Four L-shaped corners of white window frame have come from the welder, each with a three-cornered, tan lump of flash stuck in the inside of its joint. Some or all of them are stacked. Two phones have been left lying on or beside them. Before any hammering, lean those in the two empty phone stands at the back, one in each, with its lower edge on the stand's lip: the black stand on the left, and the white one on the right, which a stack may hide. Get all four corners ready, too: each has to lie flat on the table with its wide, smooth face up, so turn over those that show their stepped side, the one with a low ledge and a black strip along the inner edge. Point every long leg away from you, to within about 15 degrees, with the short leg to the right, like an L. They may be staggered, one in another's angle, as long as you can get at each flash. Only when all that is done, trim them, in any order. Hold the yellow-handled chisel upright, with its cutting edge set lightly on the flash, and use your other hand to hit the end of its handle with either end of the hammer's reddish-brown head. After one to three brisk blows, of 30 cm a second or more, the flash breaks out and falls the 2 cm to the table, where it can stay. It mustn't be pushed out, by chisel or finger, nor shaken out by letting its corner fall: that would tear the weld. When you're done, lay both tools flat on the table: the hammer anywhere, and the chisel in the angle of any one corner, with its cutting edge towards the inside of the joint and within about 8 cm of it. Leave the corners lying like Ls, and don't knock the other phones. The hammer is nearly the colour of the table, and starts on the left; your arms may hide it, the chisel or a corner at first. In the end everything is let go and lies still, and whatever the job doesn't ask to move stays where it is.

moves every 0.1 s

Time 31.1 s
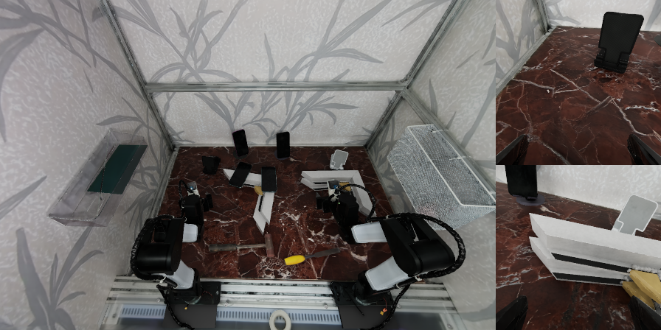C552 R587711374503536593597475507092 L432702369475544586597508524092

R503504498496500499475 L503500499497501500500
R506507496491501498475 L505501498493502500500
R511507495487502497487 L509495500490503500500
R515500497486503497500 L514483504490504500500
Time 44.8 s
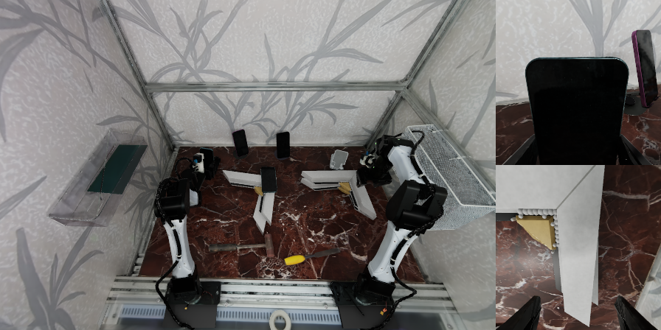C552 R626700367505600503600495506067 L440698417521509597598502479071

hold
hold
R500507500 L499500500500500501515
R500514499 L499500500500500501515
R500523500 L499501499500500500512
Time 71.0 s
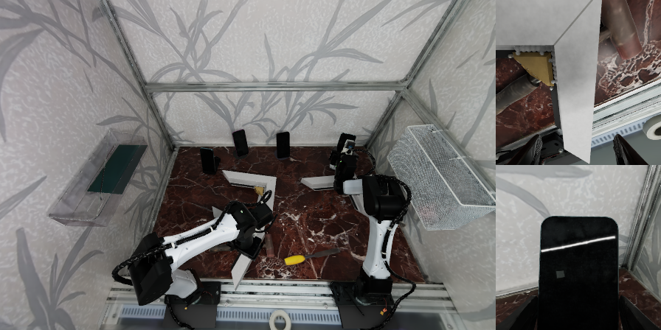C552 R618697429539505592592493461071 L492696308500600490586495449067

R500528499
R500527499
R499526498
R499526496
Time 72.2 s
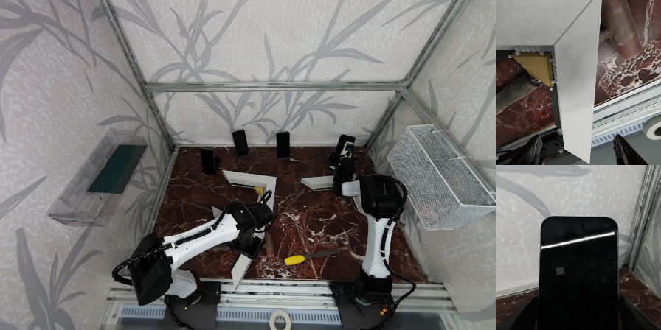C552 R618700429540503592592494461071 L492696308500600490586495449067

R499529494495501500490
R500518496497501500490
R499504499
R499498500
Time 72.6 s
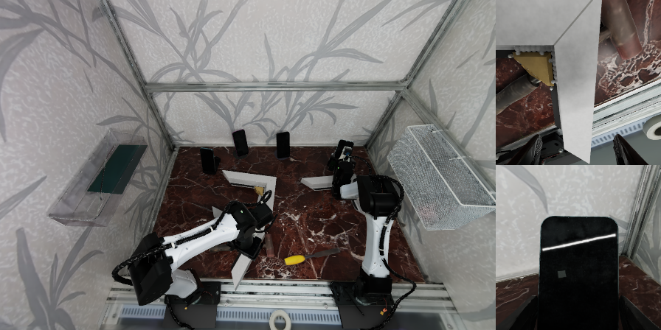C552 R619707427541506591591492460071 L492696308500600490586495449067

R498498500
R498499500
hold
hold
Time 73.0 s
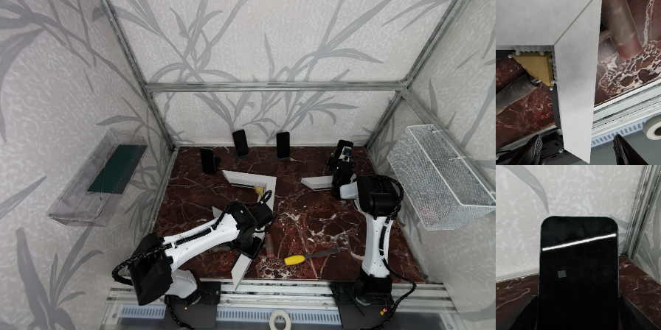C552 R618707427541506591591492460071 L492696308500600490586495449067

hold
hold
R500499500500500500515 L501510500500500499500
R500499500500500500515 L502520500
R500499500500499500511 L502532499
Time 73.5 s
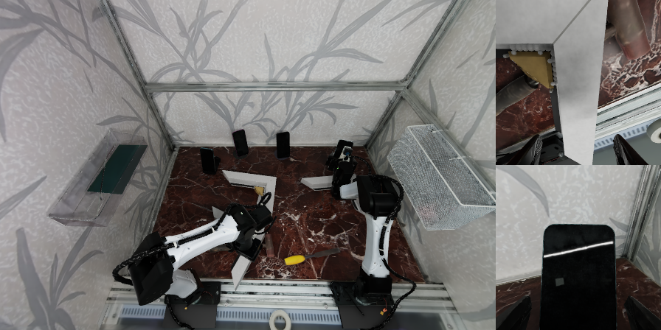C552 R618705427541504591591493460085 L491700307499599490586496449067

R500503500 L505537499
R500504500 L506533500
R500504500 L507527501502500497500
R500504500 L509514503502500497500
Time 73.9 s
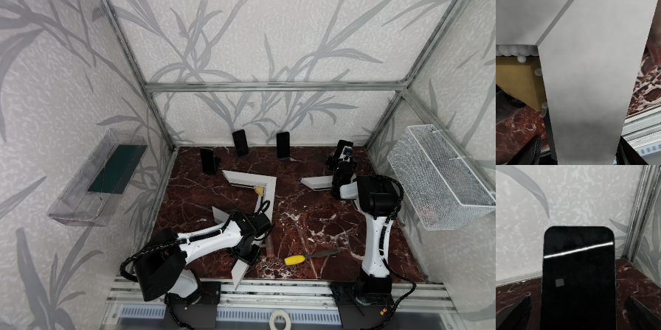C552 R618705427541504591591493460085 L490711306498599489586496449067

R500504500 L508506504502499497500
R500504500 L507501503
R500503499 L504500501
R500502499 L502500500501500499460
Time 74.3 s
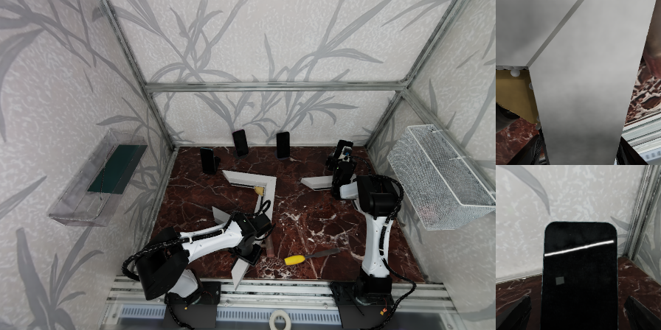C552 R618706427540506592592493461085 L492712307500599490586495449057

L501500499500500500460
L501499500500500500480
R500498500 L501499500500500500486
R500497500 L500499500500500500486
R500497500 L500499500500500500486
R497497491 L499489499
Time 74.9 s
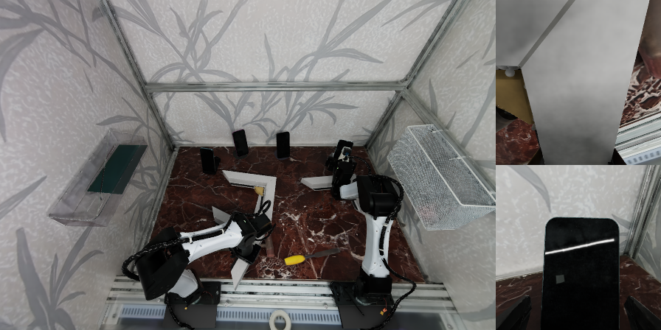C552 R618708427539507592592492461085 L492712306500599490586495449041

R493496482 L497479498499500501490
R486493469499499503500 L499464499
R479484463499498505500 L501450501
R469479466495493513500 L508436509506502492490
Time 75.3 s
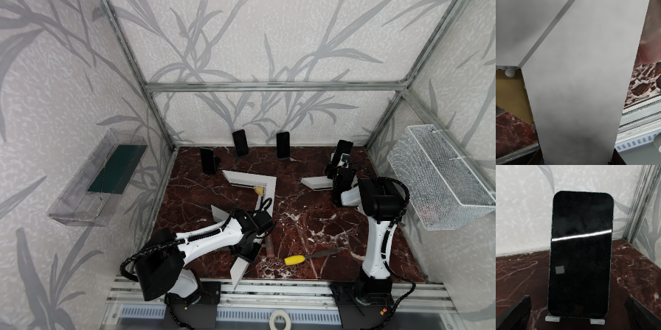C552 R613710415537515592593491464085 L493704306499599488586494449041

R465482472490489520500 L510429512509505486490
R462485477485486525500 L513429517513509477490
R460493477482484527500 L518432522516513470490
R455500474478481528500 L525440528519515464490
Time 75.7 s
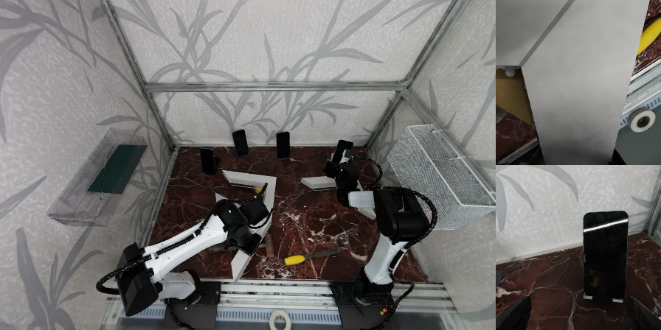C552 R601698408520528594597508477085 L496686309519598497580482443041

R452504471476480529500 L533444532521517459490
R448502468474478531500 L541446536524518455490
R445494467474477533500 L544447537526519452490
R443483469476477534500 L543449535528520452490
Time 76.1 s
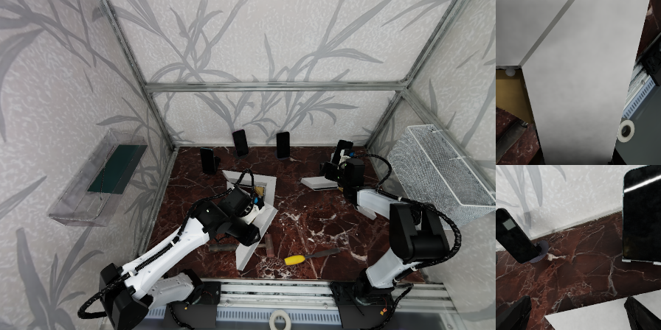C552 R586695398490548587594532492085 L502677317551586505565465433041

R443474469478476535500 L542446535531520452490
R443471468478476535500 L540445535533519454490
R444470468477476535500 L538442534535518455490
R445469468477476535500 L534442532535516458490
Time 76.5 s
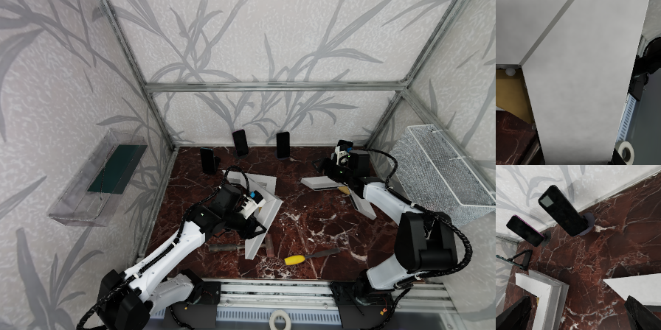C552 R568684388456554572579561504085 L508675324576564508546455423041

R447466467478476535500 L530442530535515460490
R447466465477475535500 L527443527535514463490
R447467464475475535500 L525446524534514465490
R447468465473475535500 L522449520532513468490
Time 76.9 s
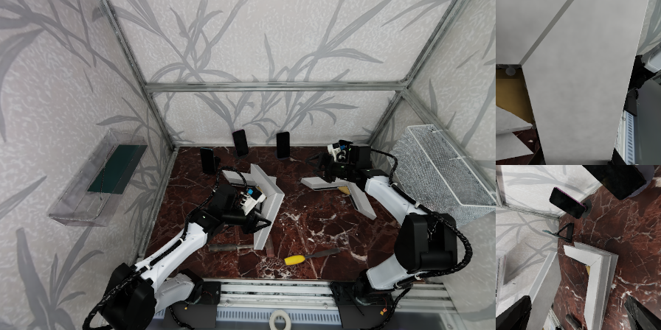C552 R553671378426545550554584505085 L513673330590543510530456415041

R448471466471475535500 L519450518530512469490
R451474470473476533500 L516450515530511471490
R454472475476477531500 L514451514530510472490
R462473481483481526500 L512453511529509473490
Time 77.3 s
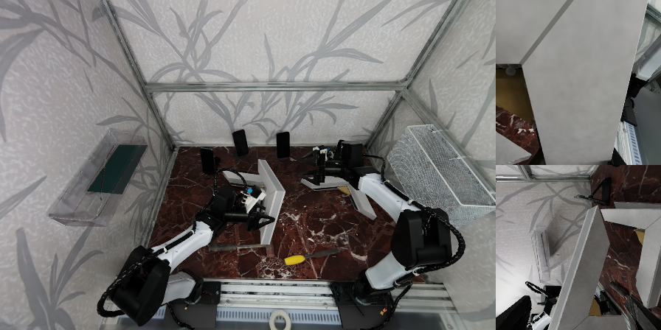C552 R538659368407527525526596494085 L518674333596527507518458411041

R470479484487483521500 L510456510529509474490
R478489486489486516500 L507459508527508477490
R482493489490488513500 L506461507526507479490
R485497490492489510500 L504462506524506481490
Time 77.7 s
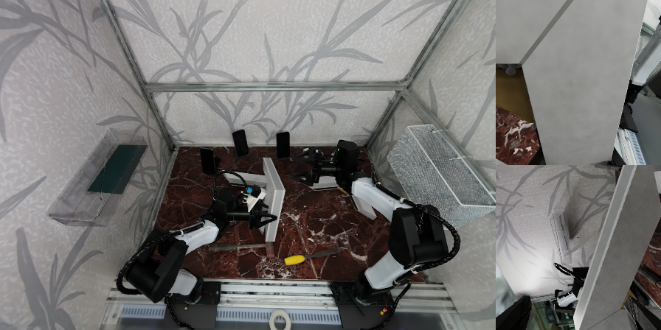C552 R532652363401512511511599487085 L520675336599516504510459409041

R487499492493491508500 L503466505522505483490
R489503495493492506500 L500465503521504486490
R491506496493494504500 L499464502521503488490
R493508499494496503500 L498463501522503489490
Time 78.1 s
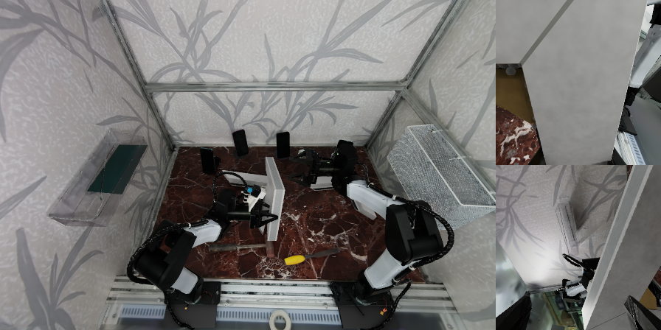C552 R530650360400506504505599484085 L521675336599511502506459409041

R495509500495497501500 L498464502521502489490
R497510502496498500500 L498466502521502490490
R497511503496499500500 L498467502520501490490
R497511504496499500500 L498469502519501491490
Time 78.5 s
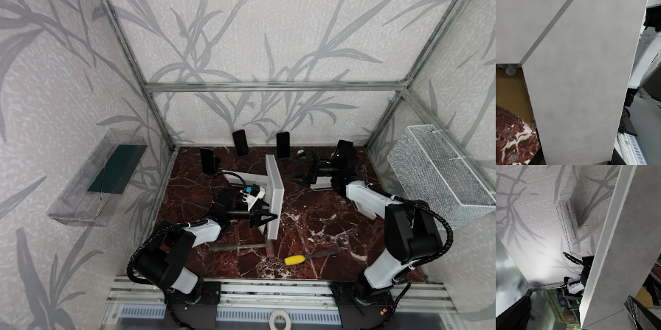C552 R529650359400505503504598483085 L521673336600508501504462408041

R497512504497499500500 L499472501517501492490
R498511503497499499500 L500476501515501493490
R498507502 L501479501512500494490
R499502500 L501483502509500496490
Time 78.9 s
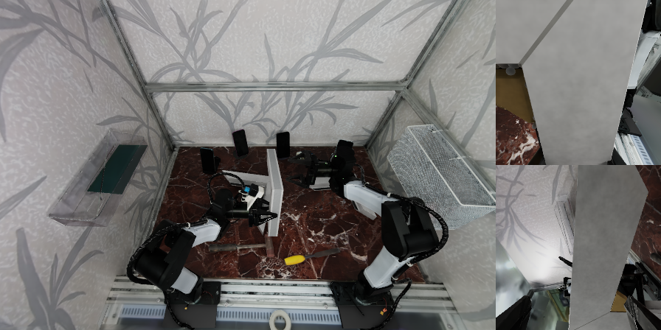C552 R529652360400505502505598480085 L521669336600504500502471404041

L501487502506499497490
L501491502504499498490
L500495502
L501499502
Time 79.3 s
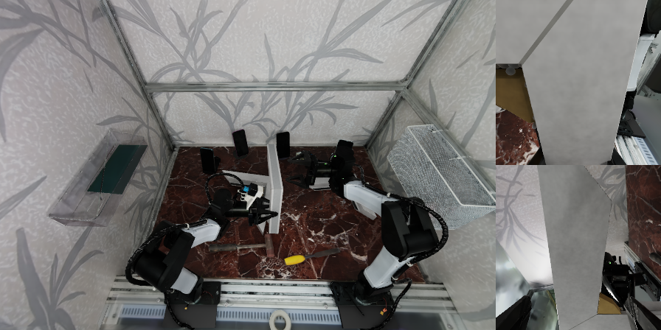C552 R529653360400506502505598480085 L521666336600501500501476403041

L501501502
R500498501 L500501502
R500498501
R500498501 L500502501
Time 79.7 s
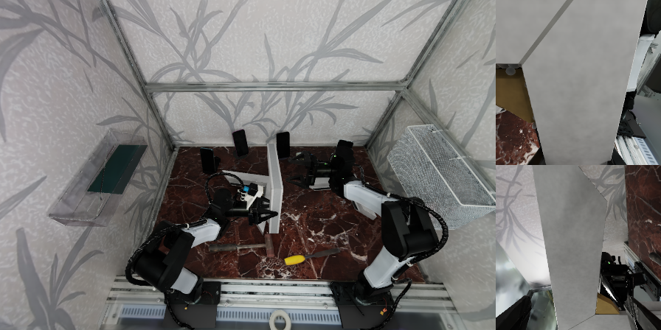C552 R529653360400506502505598480085 L521666336600501500501477403041

R500498501 L500502501
R500498501 L500502501
R500498501 L500502501
R500498501 L500502501
R500498501 L500502501
R500498501
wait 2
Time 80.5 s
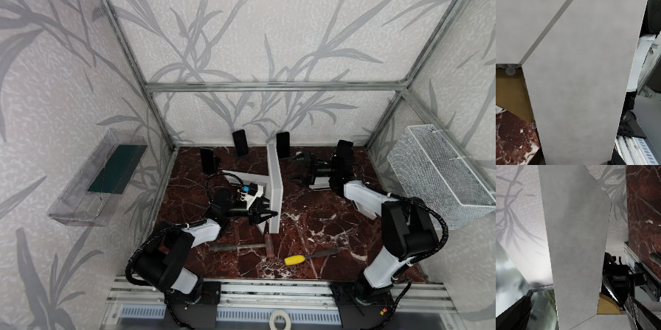C552 R529652360400506502505598480085 L521666336600501501501476403041

hold
hold
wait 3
R491500500
R482500499
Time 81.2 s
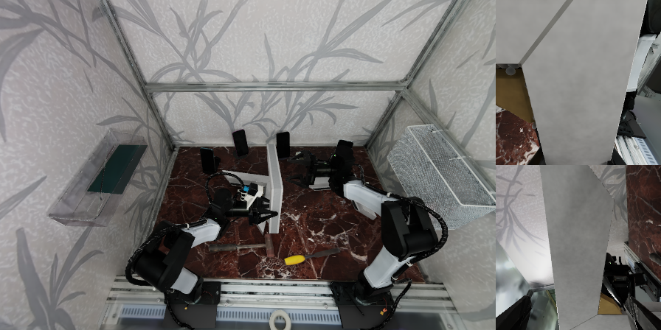C552 R527652360400506501505598480085 L521666336600501501501476403041

R471500499
R465500500499502499500
R468500503499503499500
R474501504499504499500
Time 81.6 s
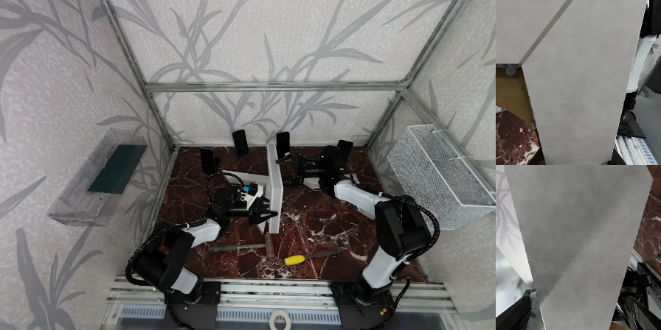C552 R517652358400506498506598481085 L521666336600501501501476403041

R486502506499505499500
R495503506499504499500
R499502506499504499500
R500501504
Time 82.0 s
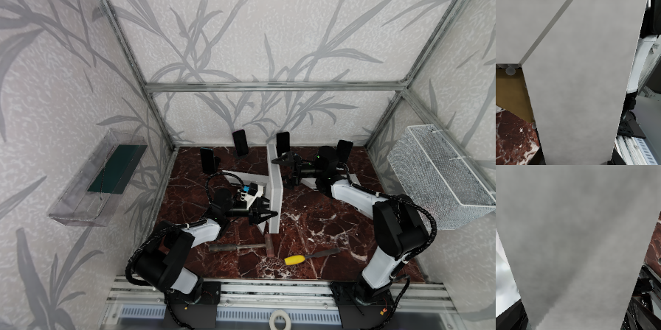C552 R514652359400507500507598479085 L521666336600501501501476403041

R500501504
R500501503
hold
hold
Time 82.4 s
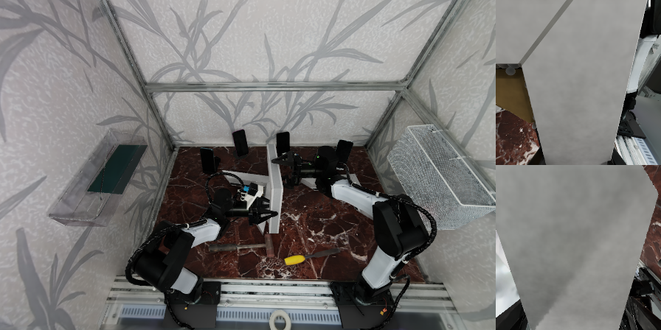C552 R514653360400507502507598479085 L521666336600501501501476403041

hold
hold
hold
R500499499501499500460
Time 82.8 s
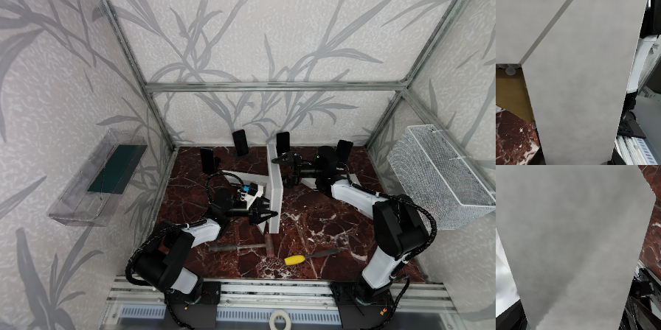C552 R514653360400507503507598479075 L521666336600501501501476403041

R500499499501499500460
R500499499500499500478
R500500499500499500486
R500500499500499500486
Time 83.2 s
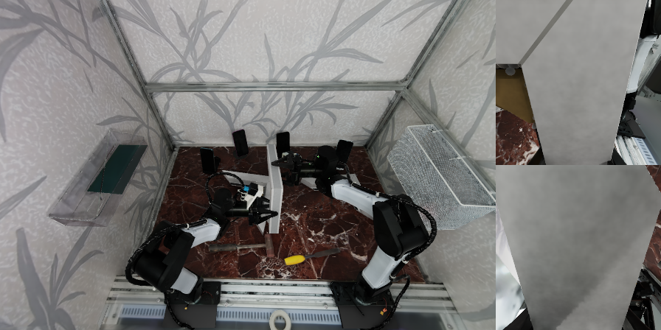C552 R514653360400507503507598480059 L521666336600502501501475403041

R500500499500499500486
R501488497503499502490 L499518497489500505490
R501475496506499504490 L498537495478500509490
R501476496506499504490 L498536495478500509534
R501476496506499504490 L498536495479500509534
R501477496506499504490 L498535495480500509523
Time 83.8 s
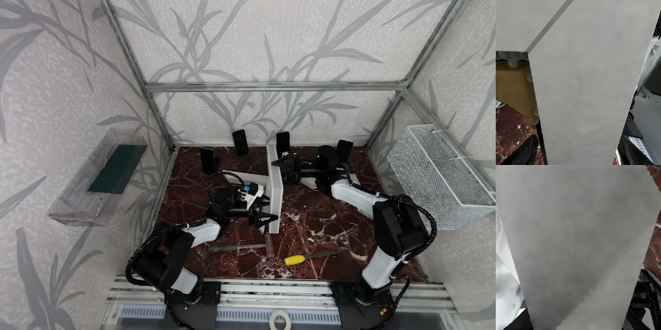C552 R514652360400507503506598480059 L521667336600503501502472404074

R501477496506499504490 L498532495482500508500
R501478496506499503490 L498531495483500507500
R501480496506499503490 L498529495484500507500
R505484496505500502490 L491526495486500507500
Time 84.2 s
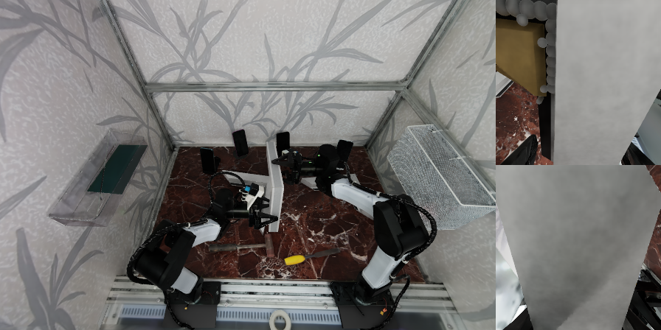C552 R514650360400505502505598483059 L520671336600506501503464407074

R510488496503500502490 L484519496490500505500
R516493497 L476510497494500503500
R521497498 L472501495498502501500
R519505498498500497490 L477490498502500500512
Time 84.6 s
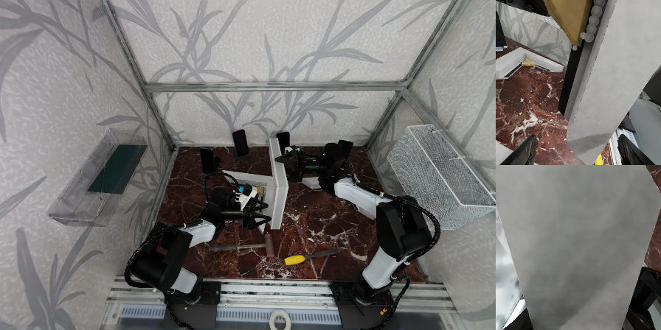C552 R517646360400503502503599487059 L513675338599510504508458410077

R513510496495500494490 L484482501505499499512
R508514495494500492490 L488472508509495498506
R507515496494500491490 L487463516511491497500
R508513498496500490490 L486456523514487497500
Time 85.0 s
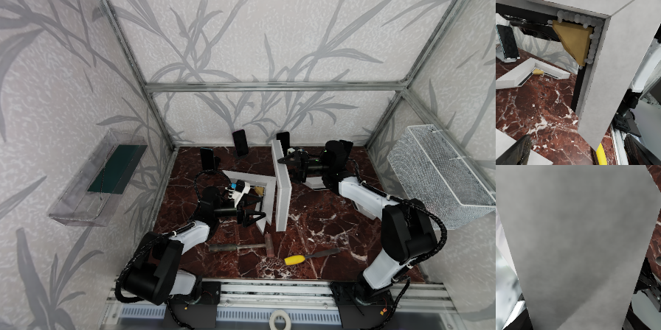C552 R519648359400509500509598485059 L508668341599507512514463408086

R510510498497500489490 L486452527515485496500
R511509496498499489490 L488460523512487497500
R511510494498499489490 L490469519509490498500
R511512493497498488490 L494479512506493499500
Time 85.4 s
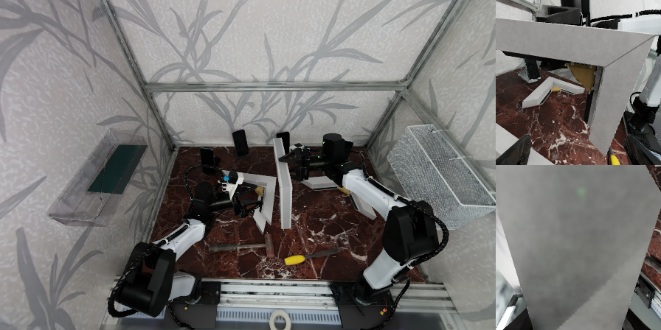C552 R521647360402517501517598488059 L504658347597503524524473407086

R512514492496498488490 L497484507504496499500
R512516492496498487490 L499488503504498499500
R512523493494498487490 L499488502503499499500
R513530494491498485490 L499488501504499499500
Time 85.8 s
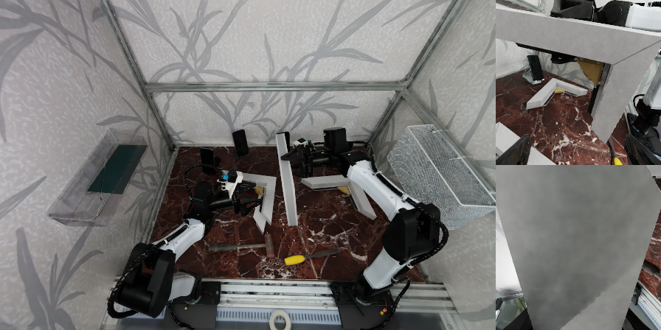C552 R523645359404527502527596494059 L504658348597503526526473407086

R513534494490498484490 L499488501504499499500
R516538494490498480490 L499489501503500500500
R519539492491497477490 L500492500
R524545493492497471490 L500496500
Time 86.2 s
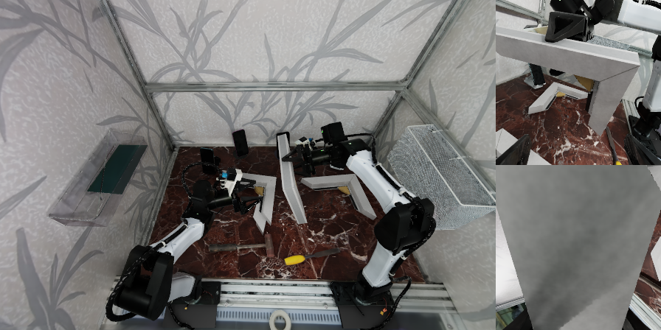C552 R527650362410544503544590496059 L503654349596501527526476407086

R530552493492497465490
R535560495493498459490 L500503499
R539564497495498456490
R540568494494497454490
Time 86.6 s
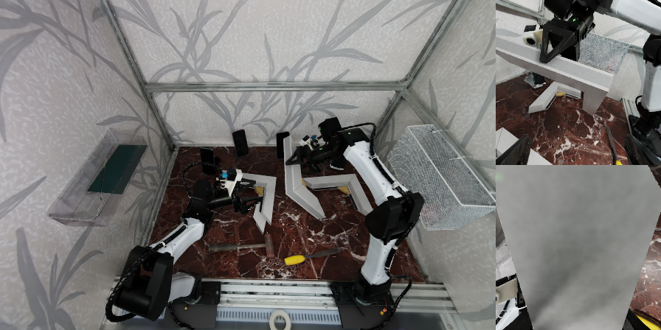C552 R536663367432573509573569500059 L503654349596502527526476407086

R541569492494496453490
R539571488492495453490
R539572487492495453490
R537577488492496455490
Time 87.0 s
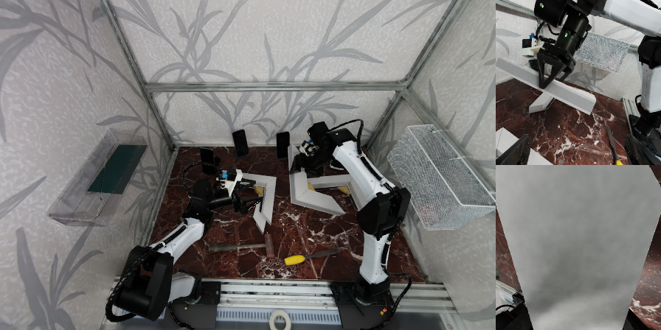C552 R545680369467594512594533503059 L503655349596502527526476407086

R536583489493496458490
R530587486491496465490
R526585487490497471490
R521574487491498480490
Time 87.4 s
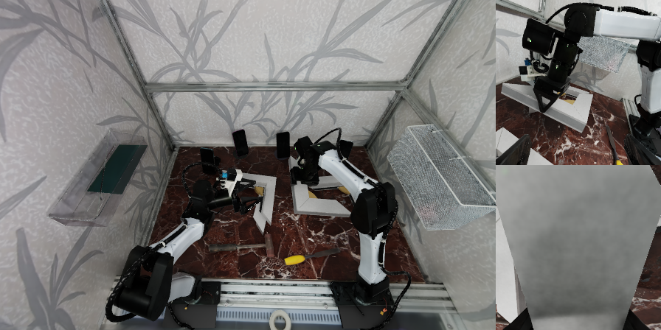C552 R552701369493599510600506505059 L503655349596502527526476407086

R518564486491498485490
R516553483491499489490
R514547483491499491490
R513537480490499492490
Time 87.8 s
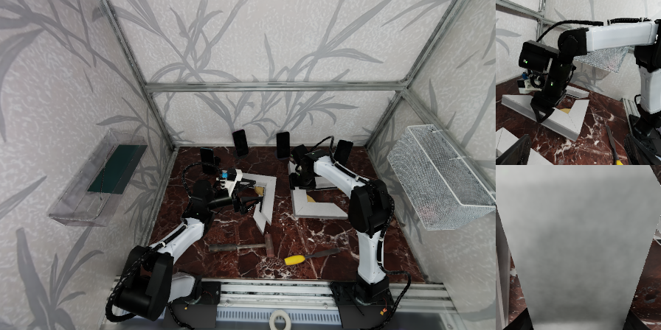C552 R553712370497599513600502505059 L503655349596502527526476407086

R513530478489498492490
R514525476488498491490
R515524474487498491490
R515524473486498491490
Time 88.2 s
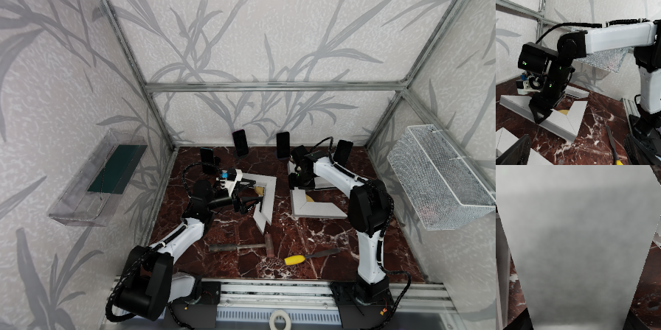C552 R552713372497599514600502505059 L503655349596502527526476407086

R515524472486498491490
R514522473487499492490
R512515476489499493490
R508505484493499496490
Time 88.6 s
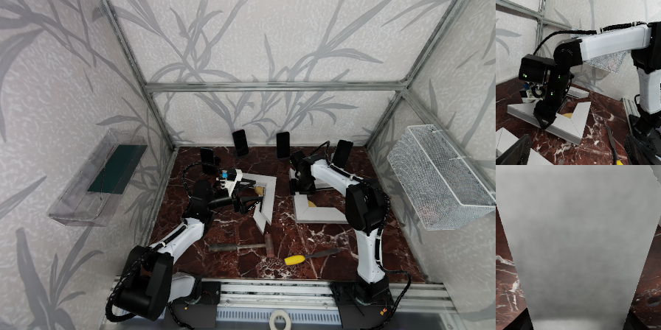C552 R555718366503600506600497505059 L503655349596502527526476407086

R505499491496499498490
R503498495
R502498498
hold
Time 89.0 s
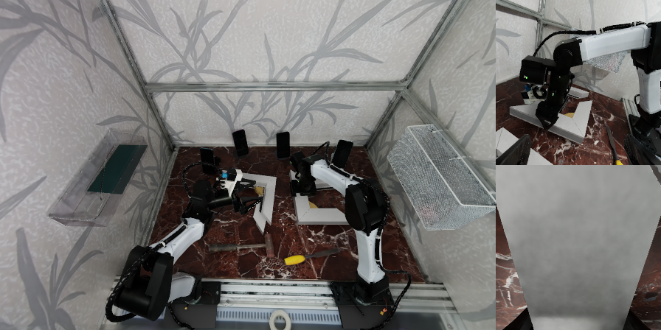C552 R556718364504600503600495506059 L503655349596502527526476407086

hold
R500498501
R500498502
R499498502
R499498502
R499498502
R499499502
R499498502
R499504501
R499509502
R500514502
R500519500
